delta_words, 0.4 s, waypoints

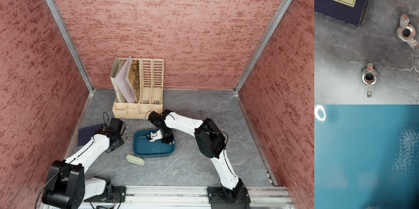R 67 870 422, 13 99 1, -8 0 100, 24. L -243 830 373, -19 94 28, 82 0 57, 34. Camera 896, 0 78 63, 100 0 0

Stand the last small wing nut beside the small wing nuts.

R left 2 down 5 away 3 tipaway 0 close 8 L right 4 up 15 near 4 tipnear 1 open 1
